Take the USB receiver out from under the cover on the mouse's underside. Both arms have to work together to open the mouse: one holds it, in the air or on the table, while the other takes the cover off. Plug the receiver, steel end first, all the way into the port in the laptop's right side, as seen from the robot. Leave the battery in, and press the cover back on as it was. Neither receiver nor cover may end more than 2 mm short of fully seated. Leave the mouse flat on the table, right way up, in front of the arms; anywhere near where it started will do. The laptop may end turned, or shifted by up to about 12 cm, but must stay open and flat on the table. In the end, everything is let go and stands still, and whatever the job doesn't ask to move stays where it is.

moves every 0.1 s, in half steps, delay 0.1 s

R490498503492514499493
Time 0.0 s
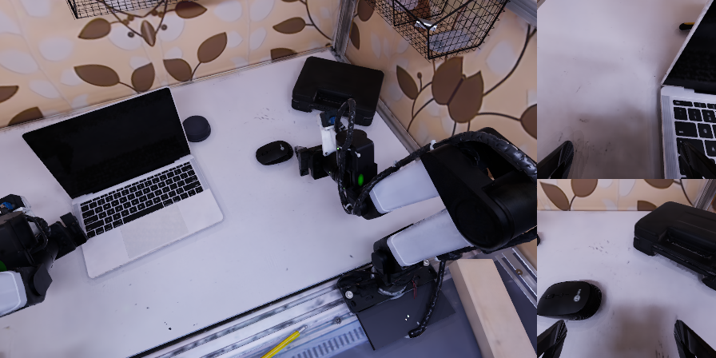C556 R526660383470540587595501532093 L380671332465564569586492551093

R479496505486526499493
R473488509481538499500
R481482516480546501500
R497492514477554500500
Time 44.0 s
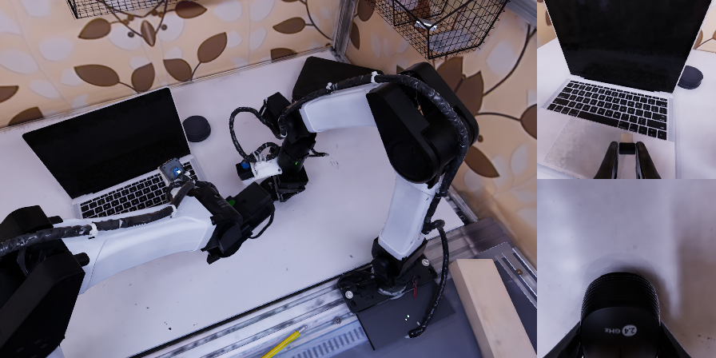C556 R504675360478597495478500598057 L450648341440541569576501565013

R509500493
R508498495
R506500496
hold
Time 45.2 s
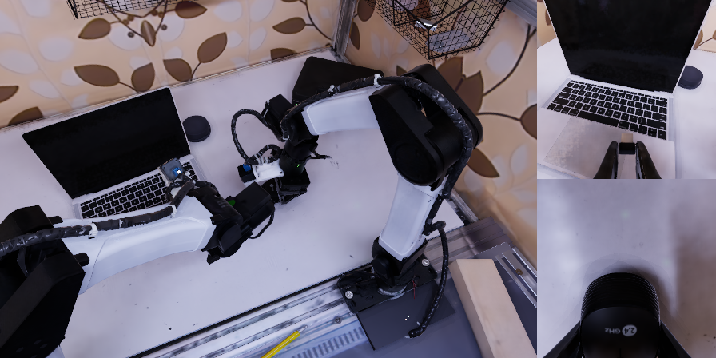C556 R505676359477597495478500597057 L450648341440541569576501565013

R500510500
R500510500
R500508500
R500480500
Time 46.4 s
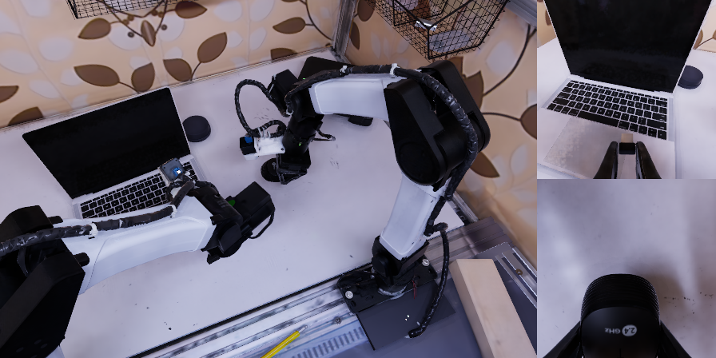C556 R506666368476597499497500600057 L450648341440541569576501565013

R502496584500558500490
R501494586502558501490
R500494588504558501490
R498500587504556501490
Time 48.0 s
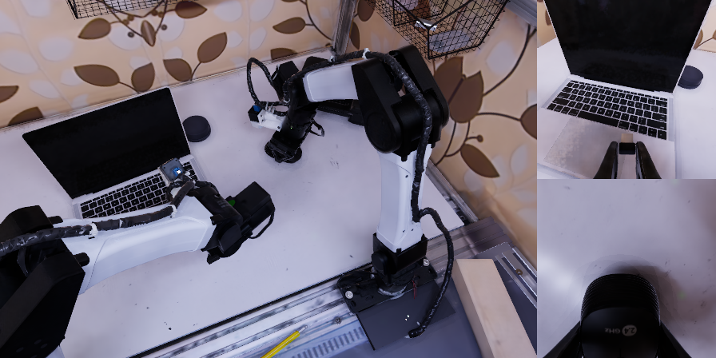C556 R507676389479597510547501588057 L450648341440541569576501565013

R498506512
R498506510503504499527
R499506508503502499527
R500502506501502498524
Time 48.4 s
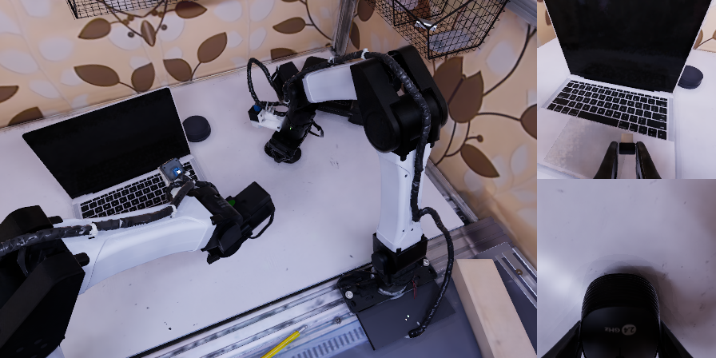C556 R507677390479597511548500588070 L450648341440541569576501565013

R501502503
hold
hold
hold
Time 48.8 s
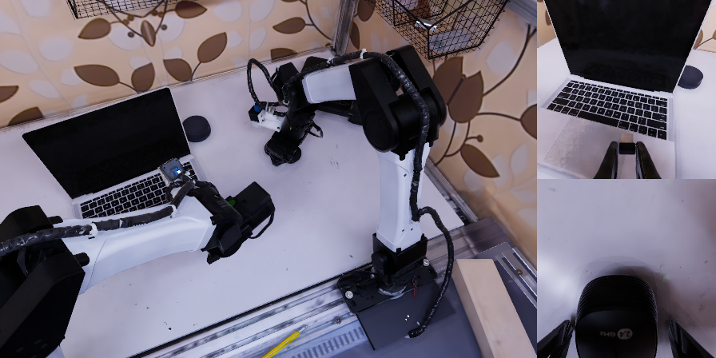C556 R507677390480597512549500587083 L450648341440541569576501565013

R503484499
R503472497
R503452497 L511504528502500501500
R503434499 L522508554503500503500
R502418501 L532512577505500504500
R504416501506500507500 L529514584506500507500
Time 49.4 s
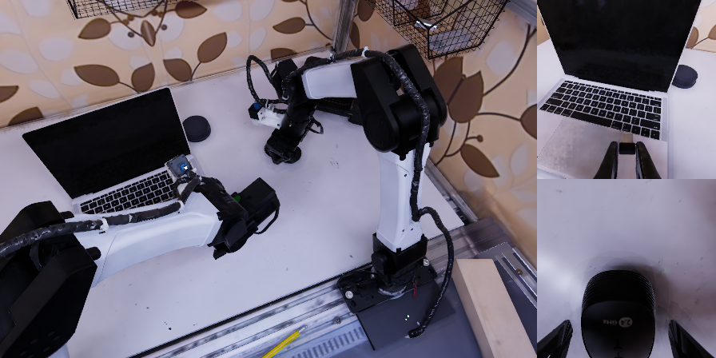C556 R507674390481598510549501587083 L454649345441541569576501565013

R504422500507502509500 L524512587507500509500
R508432497506502511500 L524510589509500510500
R503442497511504517500 L524512589511500511500
R502446501514506525500 L524512589511500511500
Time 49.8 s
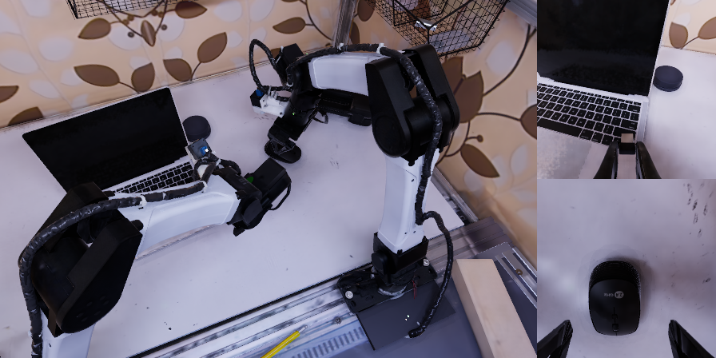C556 R509665391479597513551499586083 L460653358441539570577501564013

R500450500516508530500 L521514585511498511500
R499460502517510533500 L521516585511498511500
R495464507521510534500 L519518584510498513500
R490466509523508535500 L516520581510498513500
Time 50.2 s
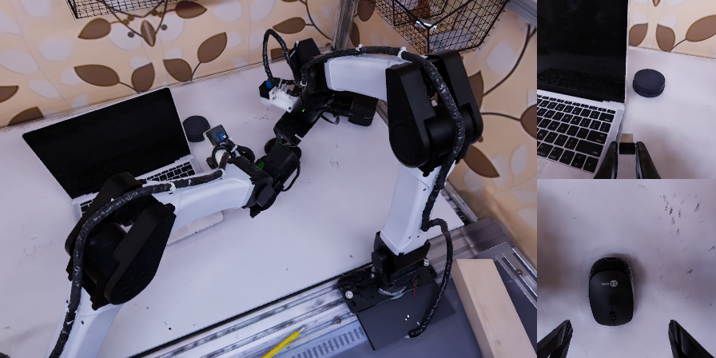C556 R511661391471593521556499583083 L465658371440536572577501564013

R490460513528510539500 L512530569505496508500
R491454518532512545500 L506540556502496505500
R492452521534512545500 L498548533496496499500
R491448524535512543500 L490554515489498496500
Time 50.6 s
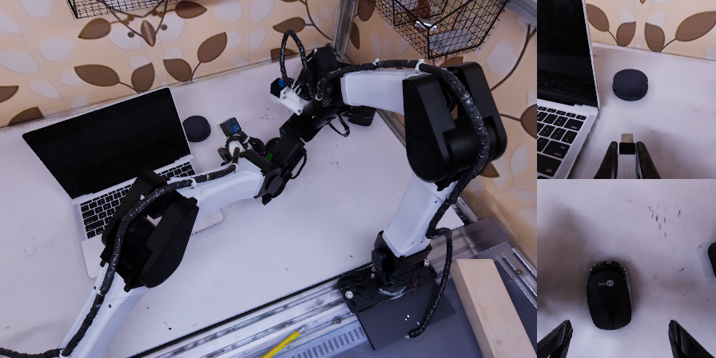C556 R513660391460586532562500578083 L470664382440533573577500564013

R486450525533508536500 L487550506487498495500
R487448523535508537500 L490546505490498492500
R489448522535508537500 L490544505492498493500
R491450518532506534500 L490538503492498493500
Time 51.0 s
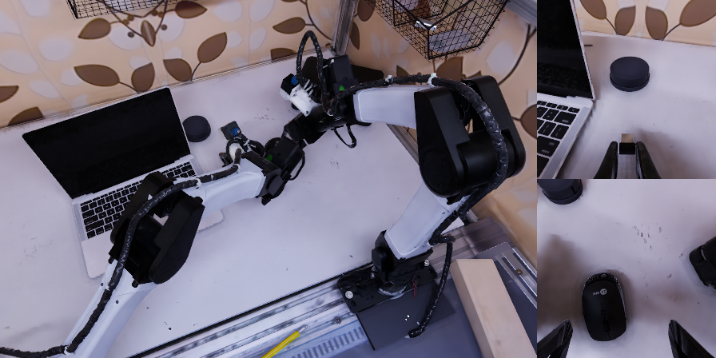C556 R514658393451575545568500573083 L470670382441538571577502563013

R492446521535506533500 L490534505496496494500
R492442521536506533500 L490530505498496495500
R493446517535506531500 L490526505
R495442519537508532500 L488526504
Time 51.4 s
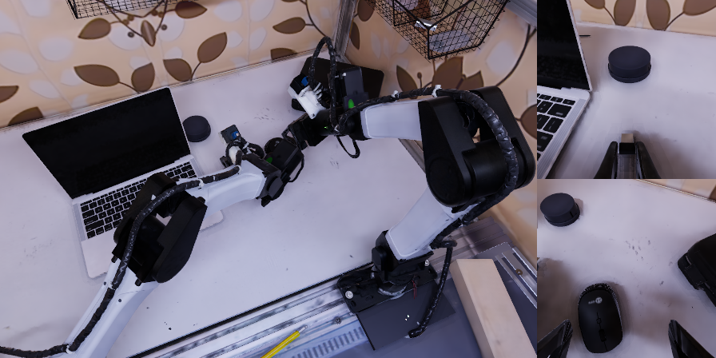C556 R515656395446564555572501569083 L470673382441541570577503563013

R495440519539508532500 L490526505
R497438518540508530500 L490526505
R496442516534504524500 L489522506
R492442514528500517500 L489516506
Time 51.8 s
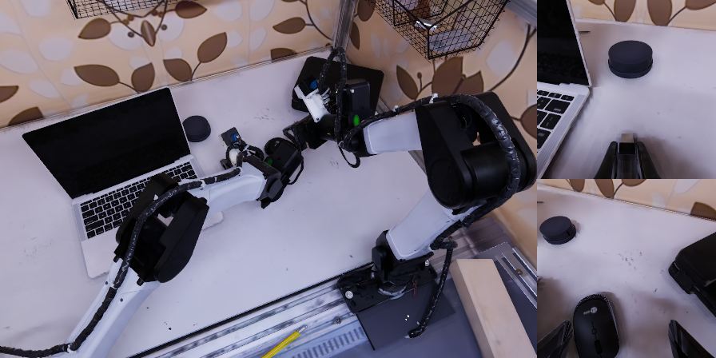C556 R516655396444552565576502565083 L470675382441541569577503563013

R492450510521498512500 L491514507
R492462503516496508500 L491514507
R494468500512496507500 L489514506
R494470498512496507500 L489514506
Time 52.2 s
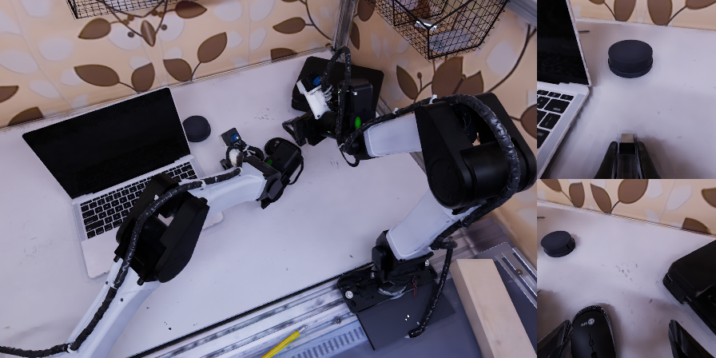C556 R515652398442545568577501564083 L469676382441541569577503564013

R494476498509498505500 L490514505
R496484499507498505500 L493514502
R498492499 L496512499
L497512497
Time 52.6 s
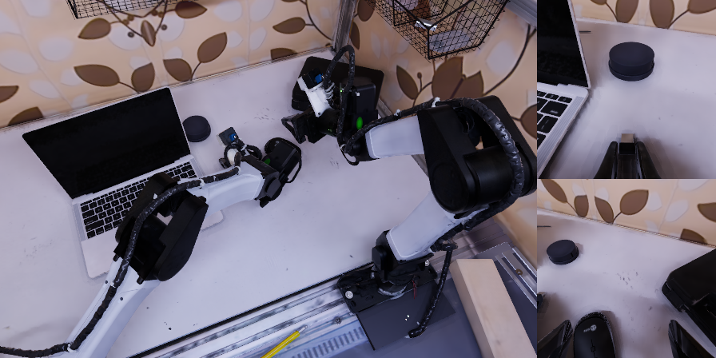C556 R514648398440540569576500565083 L469676383441541570576500565013

L497512497
L497512497
L499512497
L499512497
L497510497
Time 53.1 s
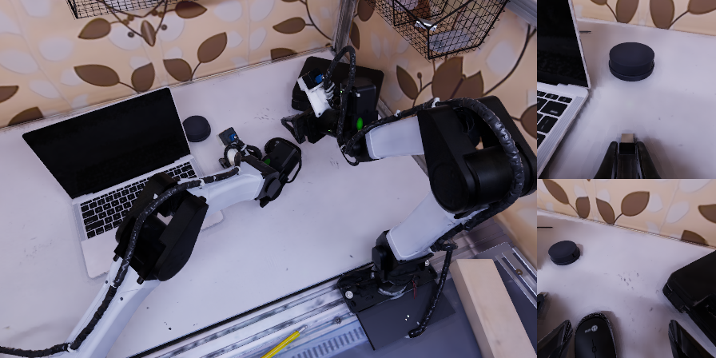C556 R514648398440540569576501565083 L469676383441540570576500565013

L500510496
L500510496
L500510496
L499508497
L499508497
L499508497
L499508497
L499508497
L499508497
L499506497
L499508497
L499506497
L499506497
L499506497497500501519
L499506497497500501519
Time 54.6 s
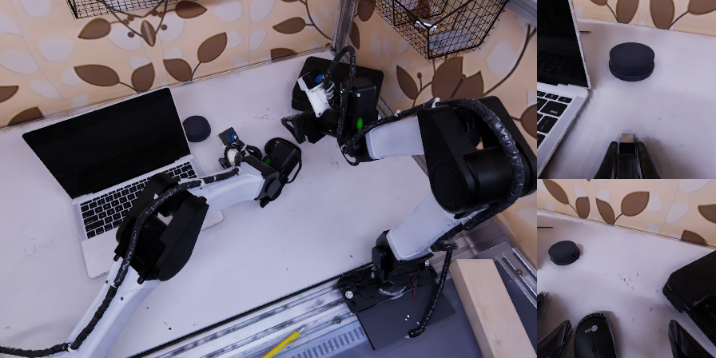C556 R514648398440540569576501565083 L469677383441541569576501565016

L498494499501500503512
L500494500
L500494500
L500494500
L505484493
L511472487
L512444481
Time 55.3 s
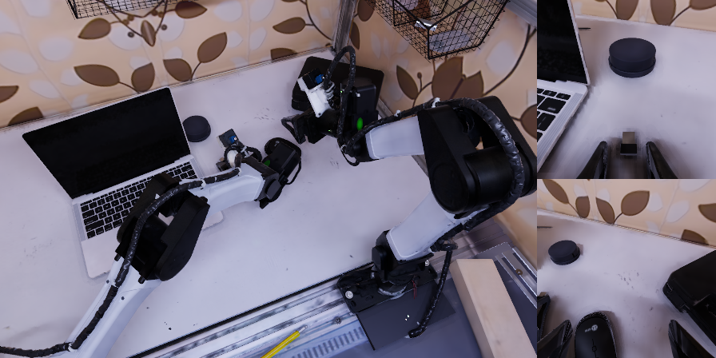C556 R514648398440540569576501565083 L468677383441541569576501565031

L514416475
L502390473498502499500
L497366473
L498356482509504493500
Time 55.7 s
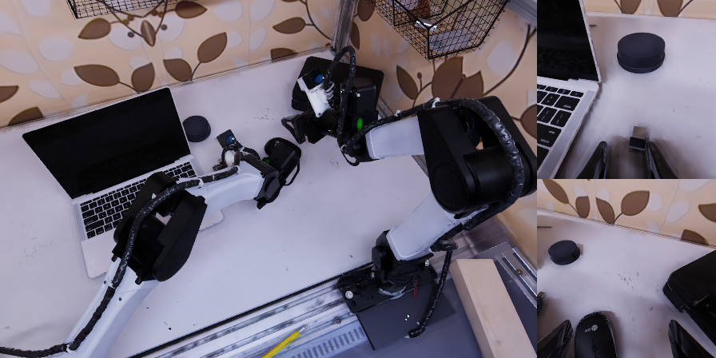C556 R514648398440540569576501565083 L465676377439547564576511564032

L488352482510508485500
L475358475506514479500
L481374482508514479500
R475508488 L482384497509514476500
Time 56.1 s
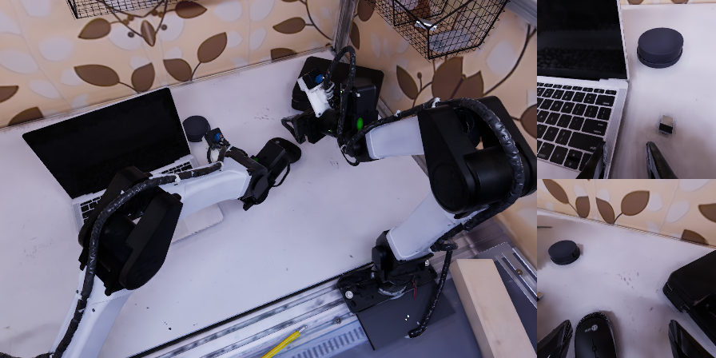C556 R514648398440540569576501565083 L461669369443555561579515560032

R447516475 L483398504510514474500
R425522467 L478408491506518474500
R441512479 L492406505512514479500
R447512488506506502500 L495402509515514478500
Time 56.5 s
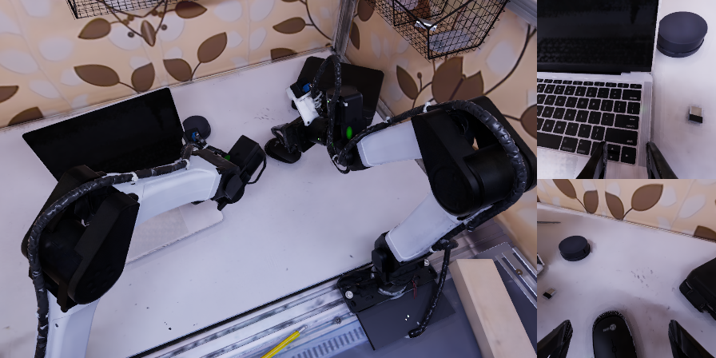C556 R507651393439542567574501567083 L453667363452567556583514554032

R443516486506508502500 L493404508513516477500
R426524476506504502500 L476410495507518477500
R444516483505504504500 L486406509514512482500
R449512489505508504463 L486406509512514481500
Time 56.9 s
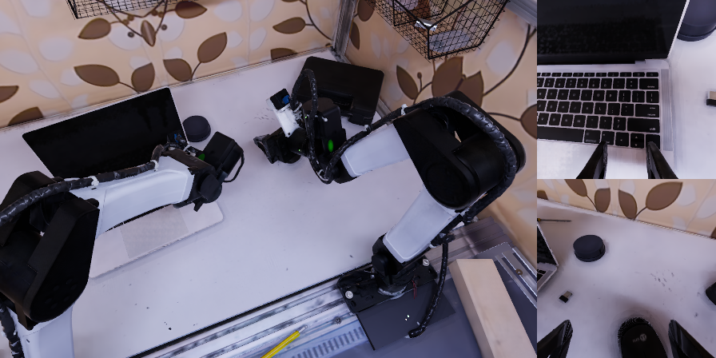C556 R497655388439542567574500568083 L448666358461577551587512548032

R443510486507508505463 L484414502507518481500
R427516478505504504479 L473420492503518482500
R423518477505504504500 L464418488502518484500
R423512483506508507500 L465420486499522485500
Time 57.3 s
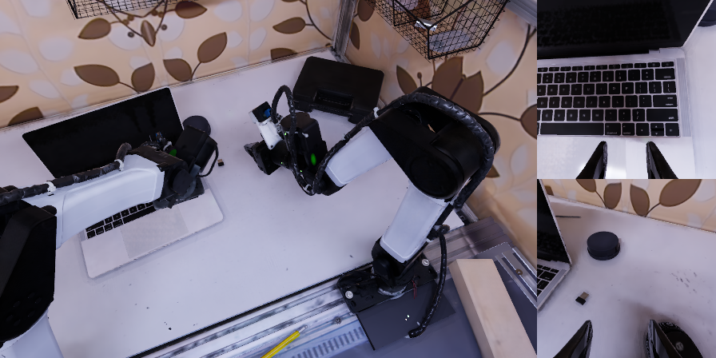C556 R488659383439543567574500568046 L443664353472585545590508542032

R425502488510508508500 L467426485499522487500
R428502491506508507500 L460430480494526487500
R438508495503508503500 L454434476491528486500
R452506501501508503500 L465438484497524490500
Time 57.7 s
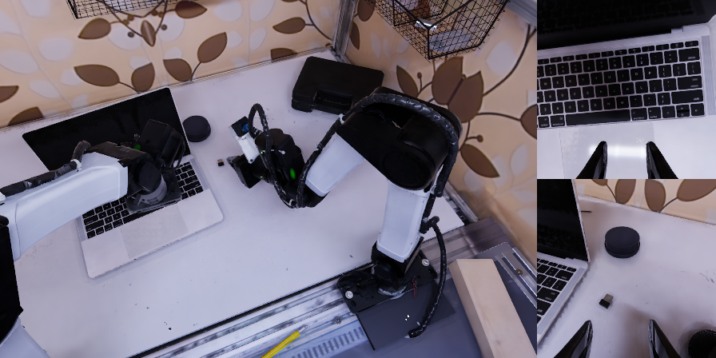C556 R477663378439543567574499567046 L435663346483592534594505534032

R469526503491506495500 L462440481495526492495
R481546505482506485500 L458446475492530493495
R485546505482504485500 L465444484498526495494
R489554500479502481500 L453446482495526496494
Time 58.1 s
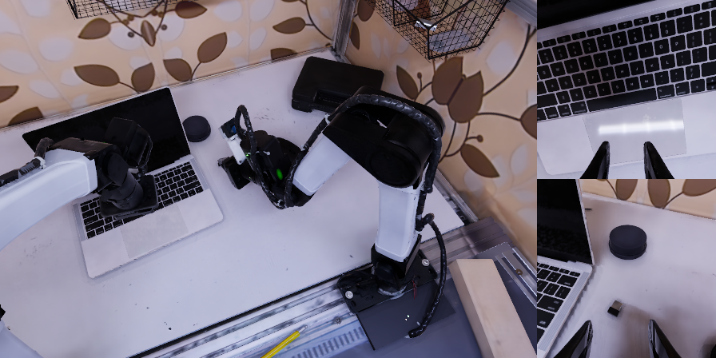C556 R473666379442546567575499566046 L427663339493598519597502525027

R495562496478500481500 L451448477493530497494
R493552497481500482500 L460446487498526499494
R492546499486500486500 L454450491497526501494
R490538498489498489500 L455454493497528501494
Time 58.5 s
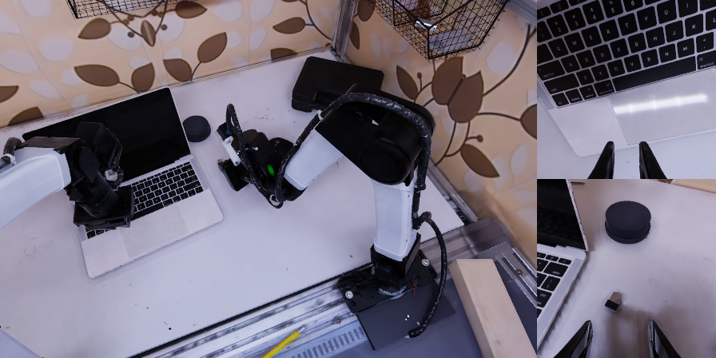C556 R473672379447556563576499565046 L419664330499600504599500517018

R492530499492498493500 L464456505504524501494
R489526500491498495500 L468478511507520505495
R487522501493498497500 L480494518510518506495
R483520504493498497500 L482500523512514507495
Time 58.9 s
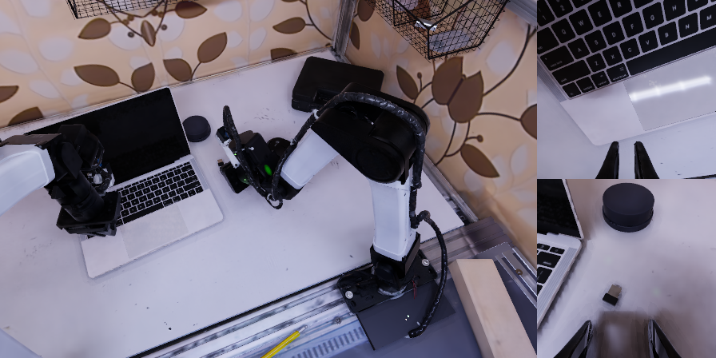C556 R473675379450561561576498565046 L415663326503600496600497509009

R483518504494498498500 L483504528516510508495
R485516505 L486500535521508508500
R485514505 L489494541524506509500
R487512506 L487490544524504509500
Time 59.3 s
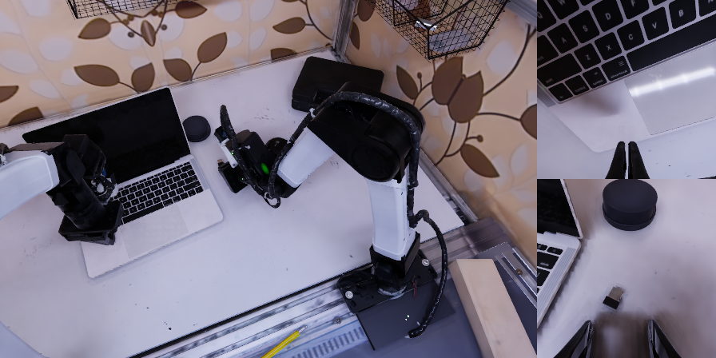C556 R472676379450562560576498565046 L415669324504600491600497506000

R487510506 L486488546524504509500
R487510506 L486490546524504509500
R487510506 L487490544524504509500
R487512506 L488486542522504509500
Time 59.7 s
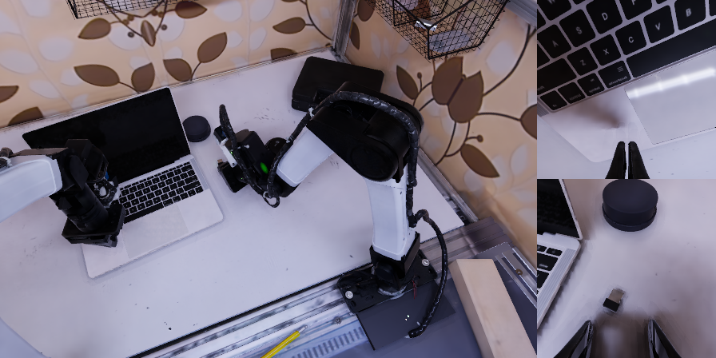C556 R472676379450562560576498565046 L414672324504600492600496505000

R487510506 L487478544522504509500
R488510504 L487474544524504509500
R488510504 L487472544524504511500
R489510502 L488470542522504511500
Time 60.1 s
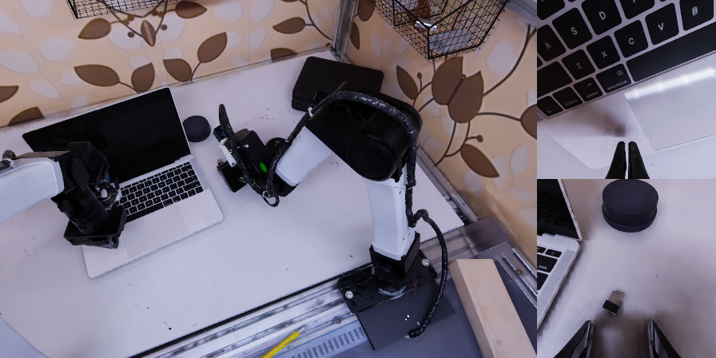C556 R471676380450562560576498565046 L415673324504600492600496505000

R489510502 L488470542522504511500
R493510502 L489470541520504510500
R496508499 L491470535518502509500
R499508497 L492472527515502506500
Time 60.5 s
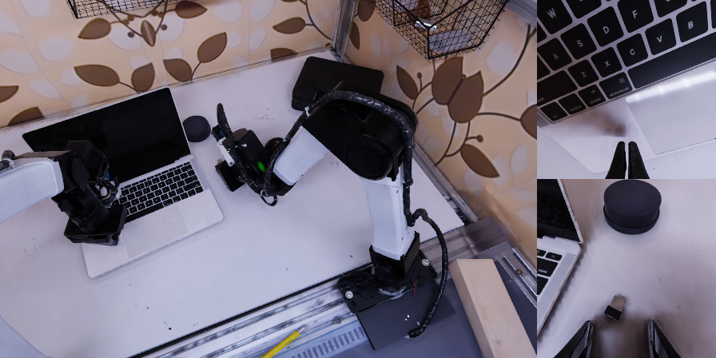C556 R470677380450562560576499565046 L414672327502600497600498504000

R501508498 L494482515509500504500
R501508498 L498494506
R503506497
R503506497
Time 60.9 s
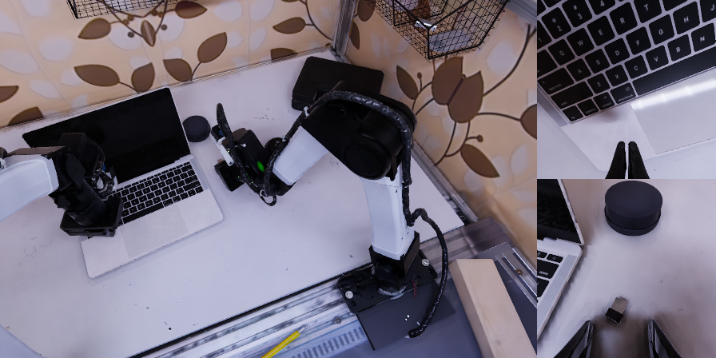C556 R470677380449562560576499565046 L413669329500600501600499504000

R503506497
R503506497
R503506497
R503506497
R501506498499508497490
R499506497499516497490
R499504502499524497488
R502504501500528496493
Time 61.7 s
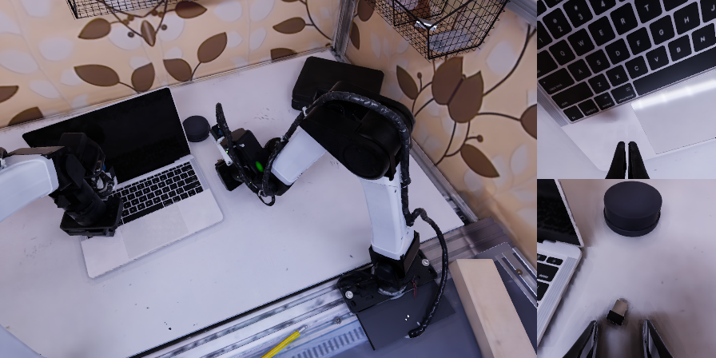C556 R469677381450562561578500563035 L413669329500600502600499504000

R504504501500530496500
R505504504500532496500
R505502504500534496500
R506502502500534496500
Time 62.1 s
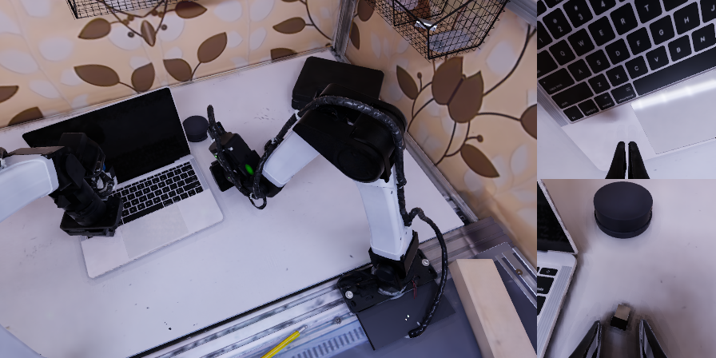C556 R467677381458562566585500553031 L413669329500600502600499504000

R506502500501534496500
R508502501501532496500
R506500502501532496500
R506500502501532496500
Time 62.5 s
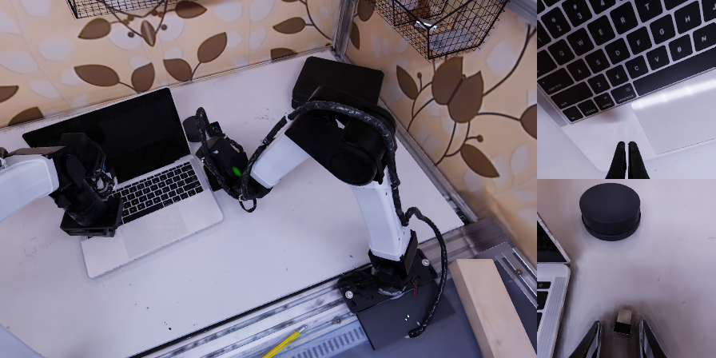C556 R466677381468563571591500541031 L413670329500600501600499504000

R508500501501526496500
R511500498501518496500
R513500499501512496500
R513500499503508497500
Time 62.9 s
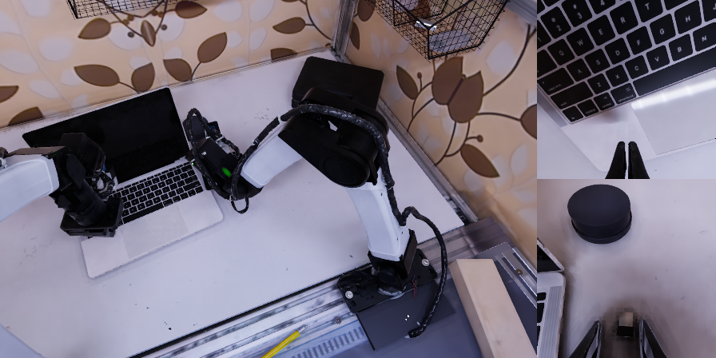C556 R466677382475563573595500532031 L413670329500600501600499504000

R511500498504506495500
R511500500504506495500
R509500499503504497490
R507500498501502496490
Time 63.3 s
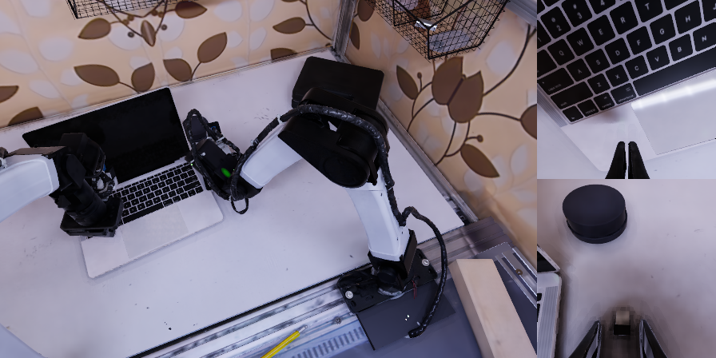C556 R467677382477563575595499530026 L413670329500600501600499504000

R504500500501502498482
R503500499500500500484
R500500500500500500488
R500500500500500500489
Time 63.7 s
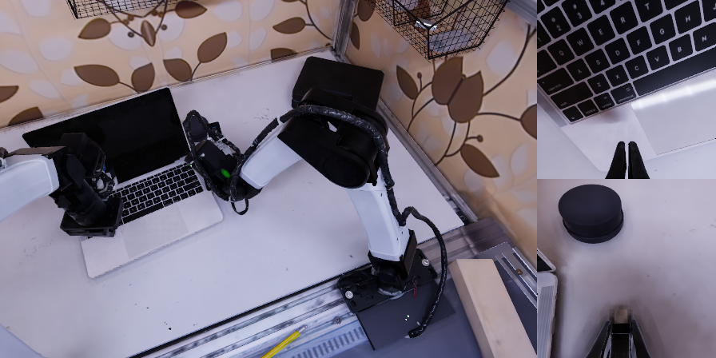C556 R467677382479562575596498529012 L413670329500600501600499504000

R500500500500500500494
R498500499500498500494
R498480499507498503494
R498458499517498507490
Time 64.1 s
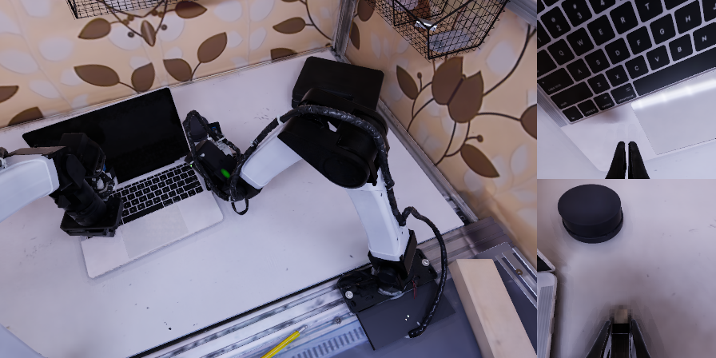C556 R467677382479562575596498529012 L413670329500600501600499504000

R498452499519496507490
R495444502521492508490
R486438508519484512490
R481432510518476514490
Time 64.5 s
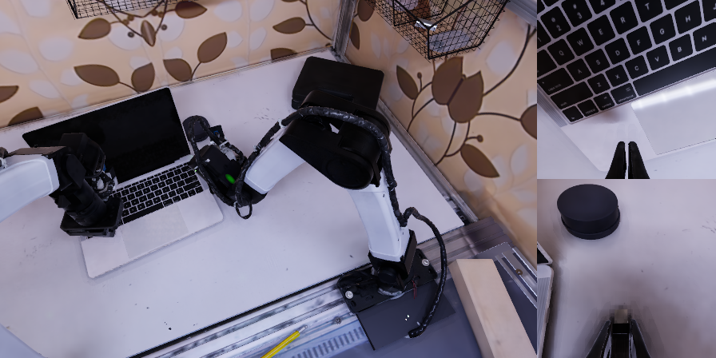C556 R470677380479560577595495530012 L413670329500600501600499504000

R476430512517466517490
R467428513515456521490
R466430517513448522490
R460432515513442522490
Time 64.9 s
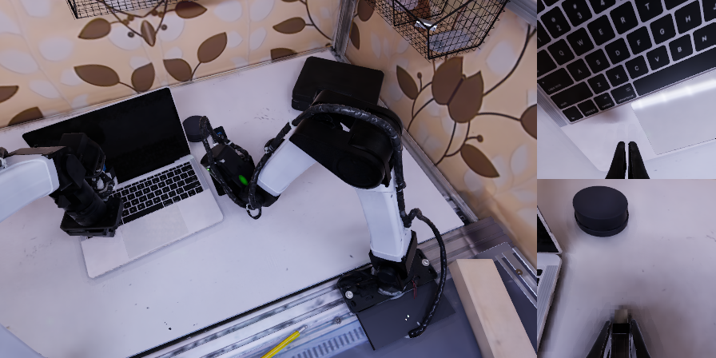C556 R471676380467559574589493545012 L413670329500600501600499504000

R456430509513440522490
R455430506513440522490
R454430502513442522490
R459432501513442522490
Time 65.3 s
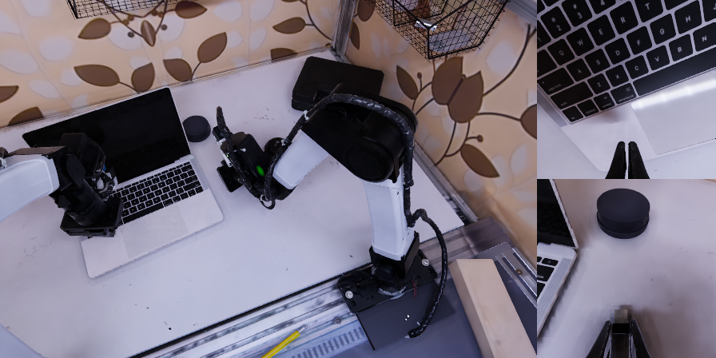C556 R470675381449559563576497565012 L413670329500600501600499504000

R461434500513442522490
R464434499513442522490
R465434497513442522490
R464434494515442521490
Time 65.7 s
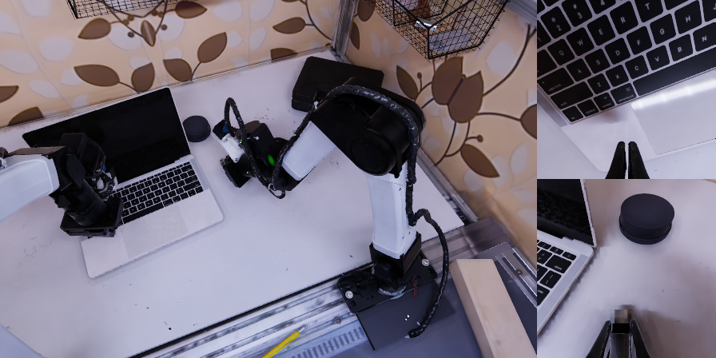C556 R470675381435559549561501580012 L413670329500600501600499504000

R463434496515442521490
R464436499514442520490
R466440500514442520490
R471450497511442517490
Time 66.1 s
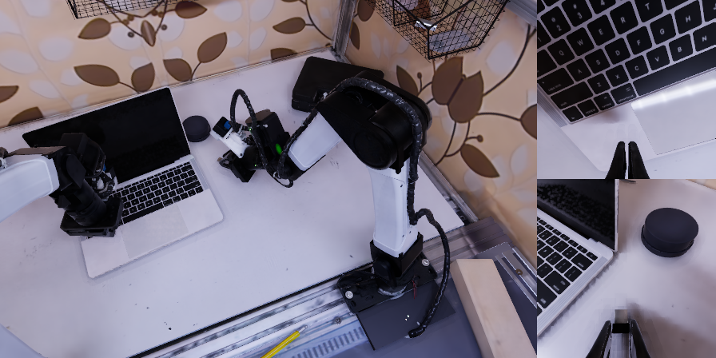C556 R468672381425555535544503590012 L413670329500600501600499504000

R476462491509442514490
R479468488508442514490
R481468488508442514490
R484468487508442514490
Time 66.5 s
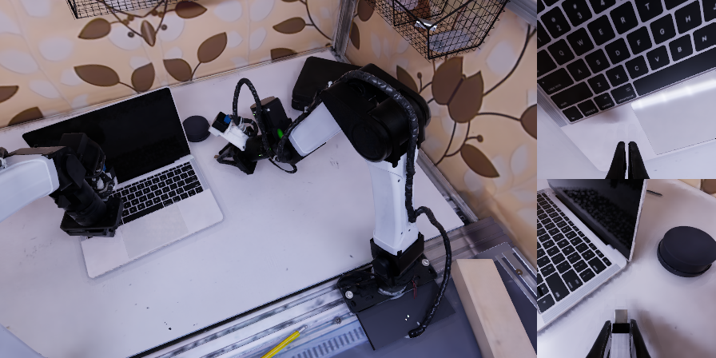C556 R467671381417553515520504598012 L413670329500600501600499504000

R485468488508442514490
R489470485505442515490
R491474484503442514490
R494476483503442514490
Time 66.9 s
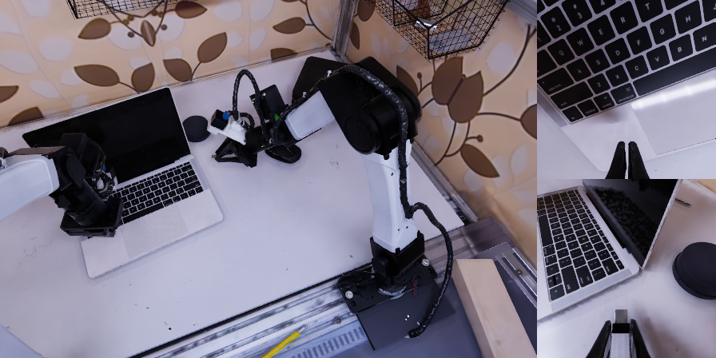C556 R466670381414552498500503600012 L413670329500600501600499504000

R496476481501442513490
R499476480501442515490
R502478477499440514490
R506480474496436516490
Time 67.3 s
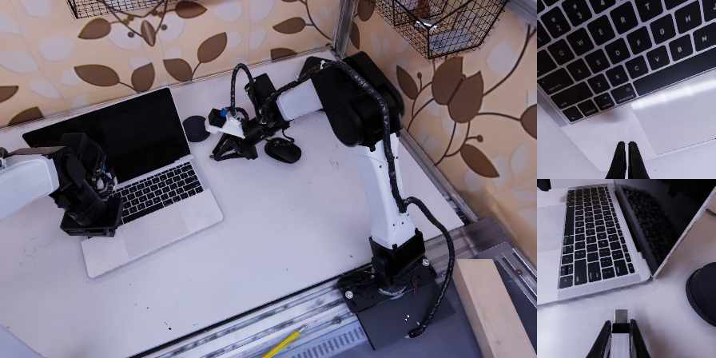C556 R464670382417551478475502597012 L413670329500600501600499504000

R506482472494442515490
R510482469490448513490
R511480466489460513490
R507480471489470513490
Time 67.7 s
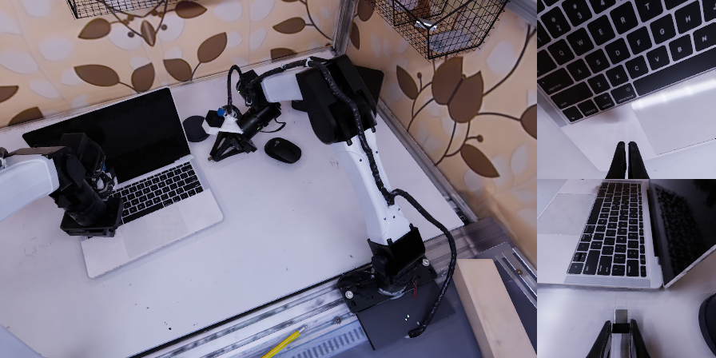C556 R463673382427551455448501585012 L413670329500600501600499504000

R503480475489480513490
R496480483490490513490
R490480492492496514490
R486482497494498515490
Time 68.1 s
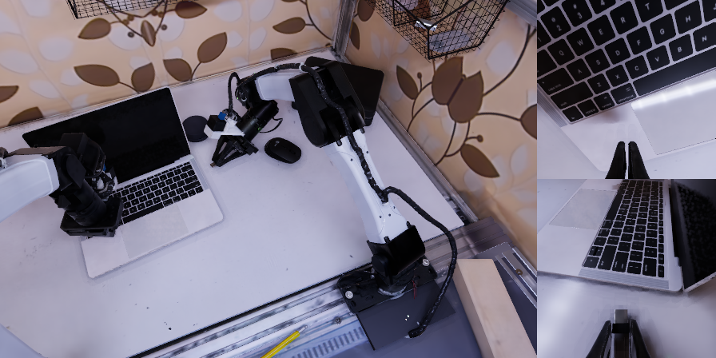C556 R465674380431550448442503581012 L413670329500600501600499504000

R484484498494498515490
R484482498494500515490
R484474498494500515490
R484470498494500515490
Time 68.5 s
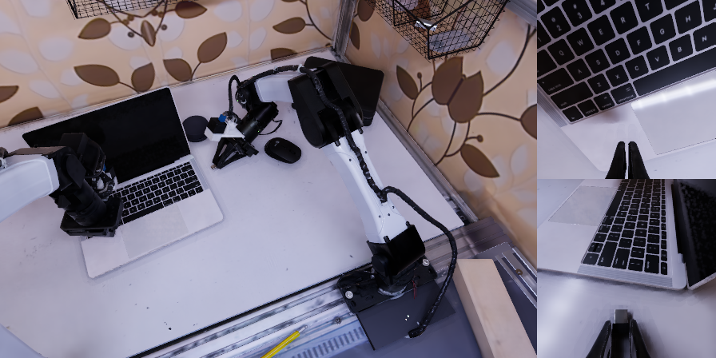C556 R465676380431550448441504581012 L413670329500600501600499504000

R484470498494500515490
R484470498494500515490
R486472497495500513490
R491480496496500509490
